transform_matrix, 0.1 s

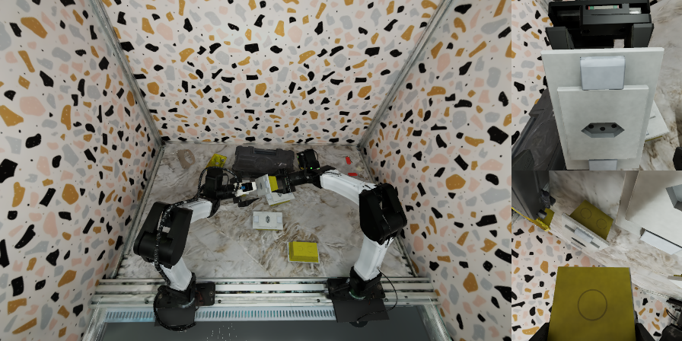R 384 -19 135, 13 83 -54, -86 -18 -48, 57. L 360 58 151, 33 -91 -26, -86 -17 -49, 94. Camera -114 93 882, 61 -5 -79, -4 -100 3
right matrix: 0.495 -0.859 0.129 0.384 -0.524 -0.177 0.833 -0.019 -0.693 -0.480 -0.538 0.135; gripper: 0.057
left matrix: -0.395 -0.857 0.332 0.360 -0.385 -0.173 -0.906 0.058 0.834 -0.485 -0.262 0.151; gripper: 0.094

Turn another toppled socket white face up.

right gripper: 0.050
left matrix: -0.410 -0.845 0.343 0.366 -0.378 -0.186 -0.907 0.052 0.830 -0.501 -0.243 0.155; gripper: 0.095
